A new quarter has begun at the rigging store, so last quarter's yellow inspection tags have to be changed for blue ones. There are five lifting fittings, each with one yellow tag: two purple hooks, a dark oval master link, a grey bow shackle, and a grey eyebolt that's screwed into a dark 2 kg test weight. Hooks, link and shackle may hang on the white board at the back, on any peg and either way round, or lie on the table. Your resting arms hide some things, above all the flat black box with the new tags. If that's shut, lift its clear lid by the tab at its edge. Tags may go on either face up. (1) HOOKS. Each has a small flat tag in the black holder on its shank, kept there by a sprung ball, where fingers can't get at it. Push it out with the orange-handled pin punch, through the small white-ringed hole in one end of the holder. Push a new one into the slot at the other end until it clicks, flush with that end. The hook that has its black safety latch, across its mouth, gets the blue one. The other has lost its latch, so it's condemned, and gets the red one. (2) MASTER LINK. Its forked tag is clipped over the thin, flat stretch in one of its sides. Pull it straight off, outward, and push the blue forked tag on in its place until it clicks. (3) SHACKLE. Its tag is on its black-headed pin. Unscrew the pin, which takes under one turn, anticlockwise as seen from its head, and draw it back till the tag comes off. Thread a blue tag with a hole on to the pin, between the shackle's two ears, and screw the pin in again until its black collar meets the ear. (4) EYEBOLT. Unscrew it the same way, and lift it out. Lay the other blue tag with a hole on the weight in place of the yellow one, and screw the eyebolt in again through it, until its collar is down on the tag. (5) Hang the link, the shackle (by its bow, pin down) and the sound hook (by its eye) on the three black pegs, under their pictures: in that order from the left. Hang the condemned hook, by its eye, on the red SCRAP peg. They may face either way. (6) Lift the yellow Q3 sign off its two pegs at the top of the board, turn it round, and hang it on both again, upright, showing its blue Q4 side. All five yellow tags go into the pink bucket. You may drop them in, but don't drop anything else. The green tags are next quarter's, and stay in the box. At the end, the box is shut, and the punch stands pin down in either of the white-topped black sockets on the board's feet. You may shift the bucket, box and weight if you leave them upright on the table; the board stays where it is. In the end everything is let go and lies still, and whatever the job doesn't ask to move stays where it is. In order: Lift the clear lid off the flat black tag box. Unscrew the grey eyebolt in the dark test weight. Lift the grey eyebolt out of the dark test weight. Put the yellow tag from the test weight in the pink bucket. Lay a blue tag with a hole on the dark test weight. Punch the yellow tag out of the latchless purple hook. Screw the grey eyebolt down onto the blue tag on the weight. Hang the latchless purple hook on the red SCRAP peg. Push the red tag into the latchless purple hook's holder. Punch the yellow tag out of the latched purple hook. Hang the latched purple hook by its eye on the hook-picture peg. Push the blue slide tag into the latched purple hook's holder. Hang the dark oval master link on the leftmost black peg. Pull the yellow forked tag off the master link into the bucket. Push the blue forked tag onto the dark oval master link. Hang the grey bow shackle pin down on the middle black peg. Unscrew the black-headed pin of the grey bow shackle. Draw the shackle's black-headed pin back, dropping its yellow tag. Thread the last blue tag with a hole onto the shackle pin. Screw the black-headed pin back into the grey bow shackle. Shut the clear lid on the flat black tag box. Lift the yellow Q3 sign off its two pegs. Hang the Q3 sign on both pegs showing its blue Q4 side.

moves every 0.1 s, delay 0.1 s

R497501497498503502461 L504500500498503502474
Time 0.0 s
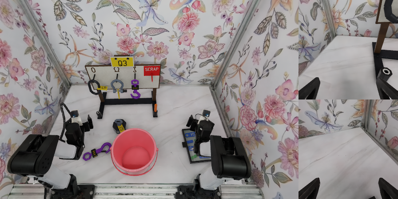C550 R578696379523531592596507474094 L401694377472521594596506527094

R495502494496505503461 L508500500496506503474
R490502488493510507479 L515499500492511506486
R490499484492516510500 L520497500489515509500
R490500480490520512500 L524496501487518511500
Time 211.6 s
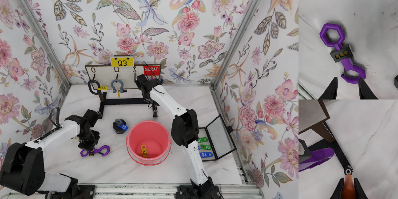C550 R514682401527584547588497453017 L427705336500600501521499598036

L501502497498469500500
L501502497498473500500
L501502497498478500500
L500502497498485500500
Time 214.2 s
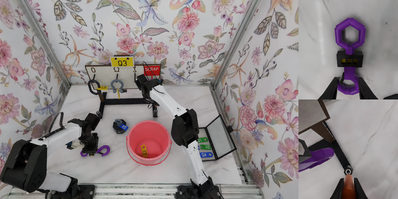C550 R514682401527584547588497453017 L427712336501600501487499599036

L498515500
L499518499
L499519500
L499517501
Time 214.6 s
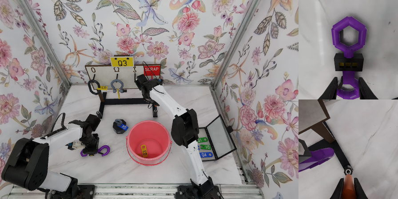C550 R514682401527584547588497453017 L427716335500600500487500599036

L499514502
L499512501
L499509501
L499507500
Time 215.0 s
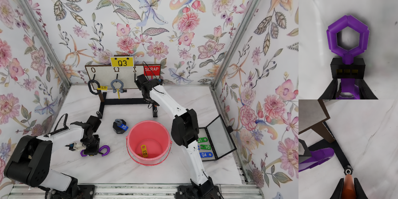C550 R514682401527584547588497453017 L427718336501600501487499599036

L499505499
L498505498
L498505498500501500464
L498504498500501500464
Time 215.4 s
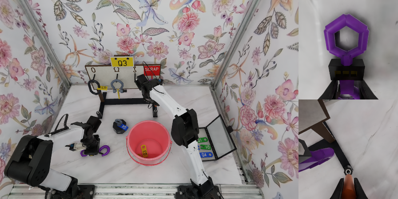C550 R514682401527584547588497453017 L427719336501600501487499599020

L499502500500501500482
L499502499500501500482
L499502500500501500482
L499486500
L499469500
L499453500
L500441502
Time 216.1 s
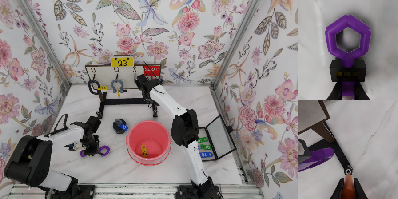C550 R514682401527584547588497453017 L427714336501600500488500599020

L499455500
L497475493
L496490490497500501490
L497493493
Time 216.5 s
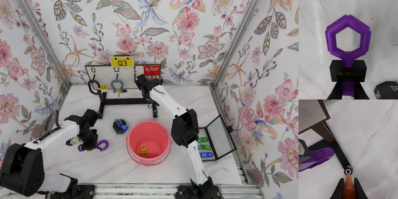C550 R514682401527584547588497453017 L428705336501600501488499599020

L498493497
L498493499
L499493500
L500494501
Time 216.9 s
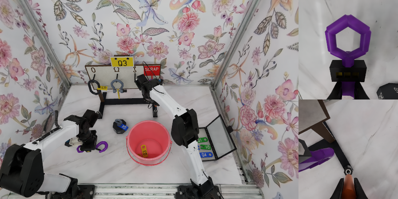C550 R514682401527584547588497453017 L427704335501600500488500599020

L500496502
L501497503
L501498503
L501499503
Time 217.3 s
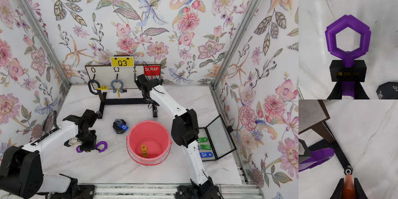C550 R514682401527584547588497453017 L427703335501600501488499599020

hold
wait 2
R503493493500498504490 L504493503501503499490
R506487485500497507490 L508485505503506498490
R509473471501495514490 L516472507506513497490
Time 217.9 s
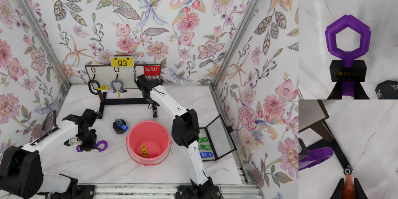C550 R515682398526585546589497454017 L428701337501600503489497599020

R511461465502493520490 L522463506508518495490
R512455461502491524490 L528459504509522495490
R510455460502490526490 L529459502508523495490
R507461459501488526490 L530464499508524495490
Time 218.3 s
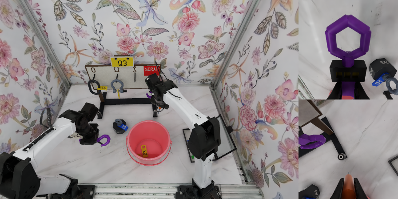C550 R522666384507587550589517458017 L435688340508599514507486599020

R505466458499487526490 L531467498507524495490
R502472463498487523490 L529472497507522495490
R500475467498488521490 L528475498507520495490
R498480468497488518490 L526479498507518496490
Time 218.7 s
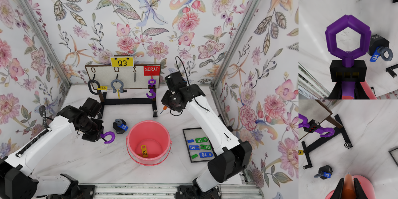C550 R527652371482583553585540467017 L444678340516597519527477594020

R499483467495488517490 L526481498507517496490
R501482466495488517490 L527481499508517495490
R502481466496489517490 L528481500508516495490
R501480464496488517490 L530480501509517494490
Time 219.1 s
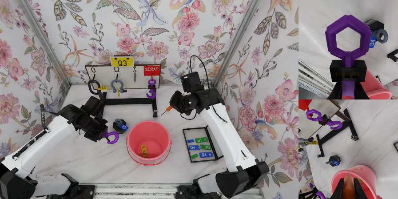C550 R531643361466579552580553472017 L450673339521595521541472587020

R500479464496488518490 L532480501510517494490
R499480466496488517490 L532483501509516494490
R492486470497488516490 L538482501511518493490
R484490473498488514490 L545480502512521492490
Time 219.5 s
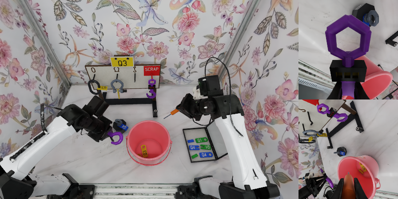C550 R534637351453573549573564475017 L458668337528593523553465577020

R479498482498489511490 L551480502513523491490
R479507490497492507490 L555482503514523491490
R483509499497495505490 L542488505511517492490
R487506504498496504490 L543490505511517492490
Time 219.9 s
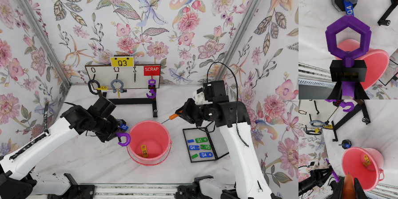C550 R530637344445571545570568478017 L471664334538589524566455560020

R491500507500498504490 L547489505511518492490
R492498507501498504490 L543489506510515492490
R492498507500498504490 L549489504511516492490
R493499507500498503490 L551489504512517491490
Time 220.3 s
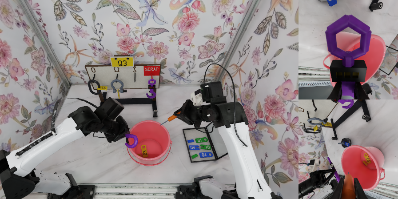C550 R530637345445570545570568478017 L479662333545587523572450548020

R493499506500498503490 L547490504511515491490
R495500505 L547491504511515491490
R496501504 L543491505510514491490
R498501502 L543490505510513491490
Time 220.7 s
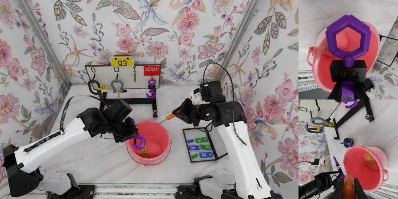C550 R528637346442569544568570480017 L489662332550584521577446534020

L541490504509512491490
L536491504508510491490
L532491504507508492490
L529491504507507492490
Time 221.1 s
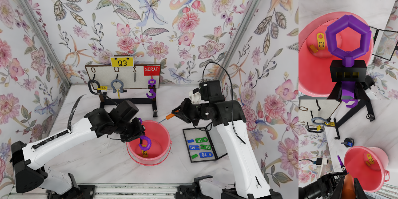C550 R528637346442569544568570480017 L496662332554582520578442525020

L528491503506507492490
L527491503506507492490
L527491504506506493490
L527491503506506493490
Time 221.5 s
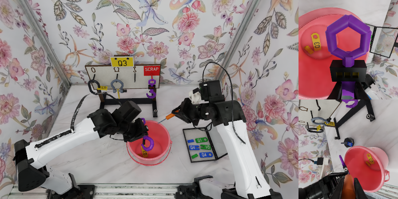C550 R528637346442569544568570480017 L499662332556581520578441521020

L524491504505505493490
L520492504505504493490
L518492504504503493490
L517492504504503493490
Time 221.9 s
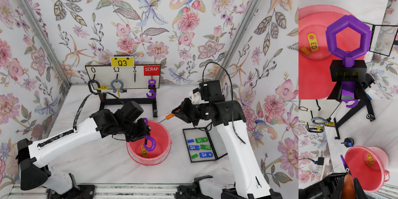C550 R528637346442569544568570480017 L501662332557580520578440518020

L516493504504503494490
L516493504503503494490
L515494503503502495490
L512495502502502496490
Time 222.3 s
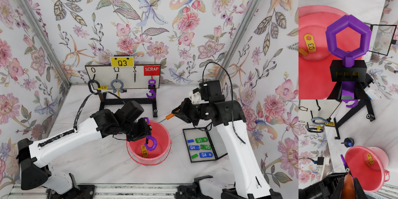C550 R528637346442569544568570480017 L503662332559578520577438517020

L508494502502501496490
L504494502502500497490
L501496502
L499498501
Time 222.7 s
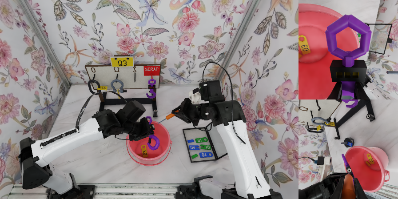C550 R528637346442569544568570480017 L505660333562576520575435514020

hold
L498500500
L498500500
L498500500
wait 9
R499502500
R498503500
R496506499500500501490
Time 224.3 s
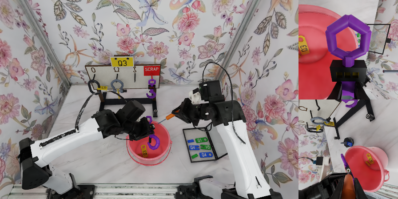C550 R528638346442569543568570479017 L505660333562575521574435514020

R495506500 L499502499
R495502501502501502490 L499502499
R495498502504501503490 L499502500
R495498503504501503490 L499502500
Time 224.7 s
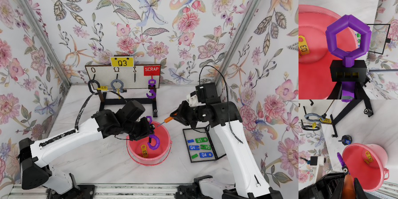C550 R526641345442571541568569477017 L505660333562575521574435514020

R495498503504501503490 L499502500
R495498503504501503490
R496498503504502503490
R498496503504501502490
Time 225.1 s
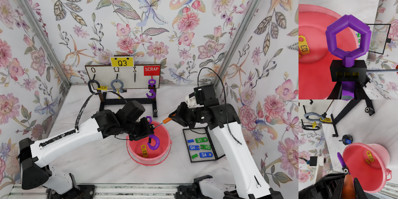C550 R525643345441570541567570477017 L505660332562576520575435514020

R499494504504501502490
R499493504504501502490
R499493504504501502490
R499494503504501502490
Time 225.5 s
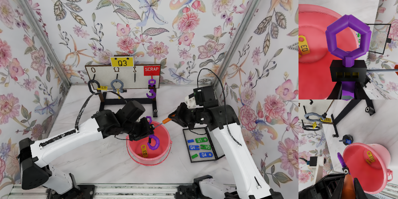C550 R525643345441569541567571477017 L505660332562576520575435514020

R499494503504501501490
R500495502503500501490
R500496502
R500498501
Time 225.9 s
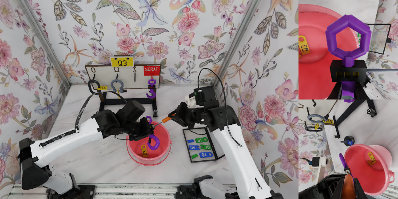C550 R525642345440568543566572478017 L505660332562576520575435514020

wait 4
R499499500
R498499500501498500490
R498499500
hold
hold
hold
R498498500
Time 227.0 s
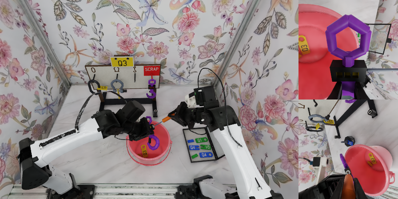C550 R524642346440567543566572479017 L505660332562576520575435514020

R498498500
R498498500
R498498500
R498498500
R499498500
R499498500
R499498500
R499498500
hold
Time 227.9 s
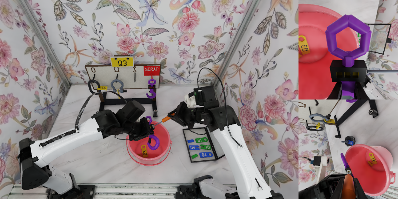C550 R524641346440567543566572480017 L505660332562576520575435514020

hold
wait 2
R499503500
R497505500
R496507499
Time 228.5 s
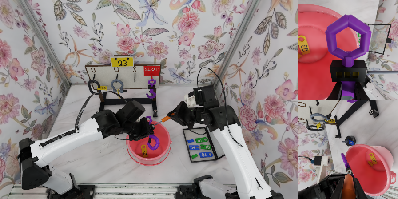C550 R523641345439567543566573481017 L505660332562576520575435514020

R496509500
R499510500
R501508500498502500490
R503507500498502500490 L503498501
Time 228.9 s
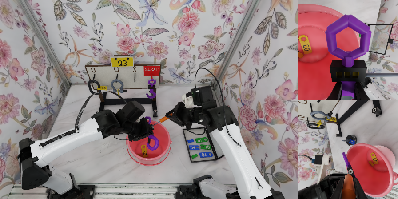C550 R522642346438566543566573483017 L504661332561577520576436515020

R503507499498502500490 L503497501
R503506499 L503498501
R502507499 L503498501
R502506499 L503498501
R502506499 L503497501
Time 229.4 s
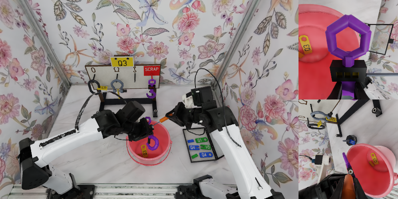C550 R522642345438566543566573482017 L504661332560577520576437515020

R502505499 L503496501
R501504499 L503496501
R501504499 L503496501
R501504499 L503496501
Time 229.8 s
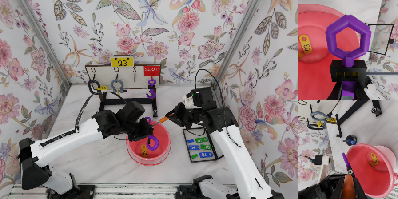C550 R522643346439566543565573481017 L504661332561577520576436515020

R501503499 L503496501
R501503499 L503496501
R501503499 L503496501
R501503499 L503496501
R501503499 L503497501
R500503499 L503497501
R500503499 L502497501
R500503499 L502497501
R501503499 L502497501
R500502499 L502497501
R500502499 L502497501
L502498501
L502498501
R502500500 L502498501
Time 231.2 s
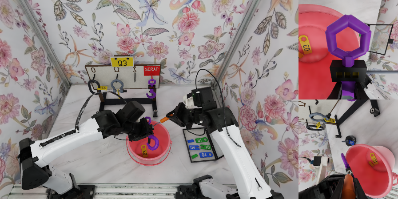C550 R523644346439567542566572479017 L506660333563575521574434514020

R504496500 L497502500
R507494500 L495504500499499503490
R507493500 L495504500499499503490
R506492500 L495504500499499503490
